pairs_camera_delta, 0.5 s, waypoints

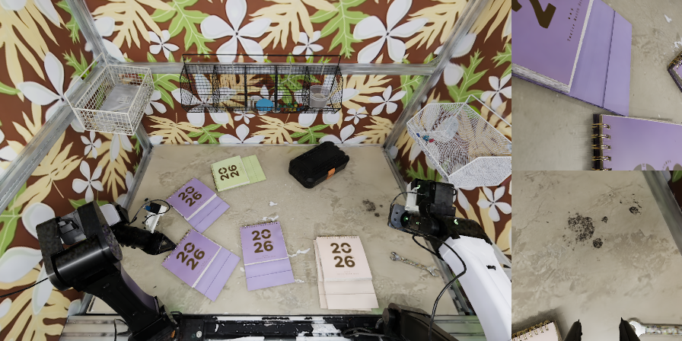R 431 143 693, 20 10 98, 94 27 -22, 29. L -294 256 786, 61 42 67, 73 3 -68, 29. Camera 795, 0 -63 -78

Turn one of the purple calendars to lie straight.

R: position x=+0 y=+0 z=+0 rotation rx=-0.1 ry=+0.0 rz=+0.0 grip=+1 | L: position x=+20 y=+13 z=+4 rotation rx=-0.3 ry=+0.4 rz=-0.4 grip=+1
